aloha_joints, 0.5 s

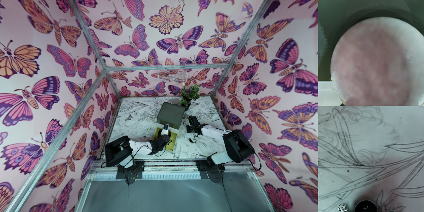R joints 23 86 38 -16 10 16, 301 -208 20, 46 2 -89, 6 -100 1, 36. L joints -66 86 29 29 -40 -18, 247 18 109, 86 -35 -37, -38 -93 -1, 48. Camera -113 69 877, 63 1 -77, -1 -100 -3
[-1.150, 1.504, 0.508, 0.503, -0.702, -0.314, 0.51, 0.402, 1.494, 0.659, -0.280, 0.181, 0.288, 0.39]

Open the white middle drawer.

[-1.150, 1.504, 0.508, 0.502, -0.702, -0.314, 0.52, 0.375, 1.321, 1.070, -0.862, 0.067, 0.159, 0.39]
